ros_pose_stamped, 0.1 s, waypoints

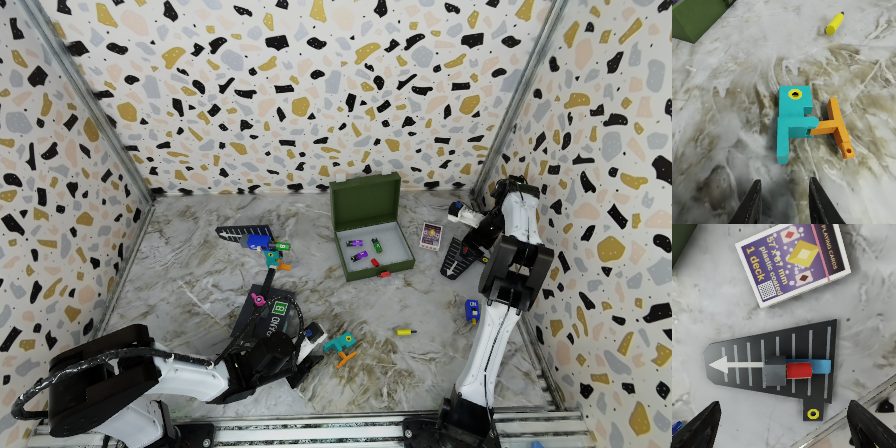R 468 -463 79, 16 21 -97, 77 -64 -1, 92. L 177 -10 40, 43 -65 -63, -83 -55 0, 30. Camera -119 -55 884, 64 -2 -77, -3 -100 0
right_pose: {position: {x: 0.4682, y: -0.4632, z: 0.0793}, orientation: {x: -0.899, y: -0.418, z: -0.116, w: 0.061}}
right_gripper: {position: 0.0919}
left_pose: {position: {x: 0.1772, y: -0.0102, z: 0.0401}, orientation: {x: 0.795, y: -0.426, z: 0.381, w: 0.204}}
left_gripper: {position: 0.0302}

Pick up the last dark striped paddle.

right_pose: {position: {x: 0.4751, y: -0.4684, z: 0.0748}, orientation: {x: -0.900, y: -0.417, z: -0.119, w: 0.045}}
right_gripper: {position: 0.0819}
left_pose: {position: {x: 0.1777, y: -0.0104, z: 0.0398}, orientation: {x: 0.796, y: -0.428, z: 0.378, w: 0.200}}
left_gripper: {position: 0.0297}
